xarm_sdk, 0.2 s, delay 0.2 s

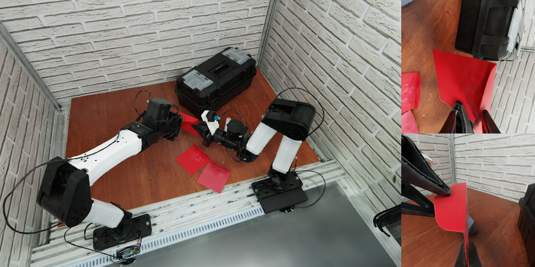R 281 -47 162, 73 69 -2, 69 -73 0, 2. L 285 13 207, 57 -57 -60, 43 -42 80, 27. Camera -274 96 877, 57 -17 -80, -29 -96 0
right.set_servo_cartesian([281.3, -46.8, 161.9, 176.8, -88.8, 46.6])
right.set_gripper_position(14)
left.set_servo_cartesian([285.1, 12.5, 206.9, 126.6, 0.4, 45.2])
left.set_gripper_position(252)

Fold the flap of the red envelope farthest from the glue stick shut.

right.set_servo_cartesian([260.4, -29.4, 162.5, 178.8, -88.9, 53.9])
right.set_gripper_position(0)
left.set_servo_cartesian([277.3, 20.8, 192.8, 130.7, -0.3, 45.2])
left.set_gripper_position(253)
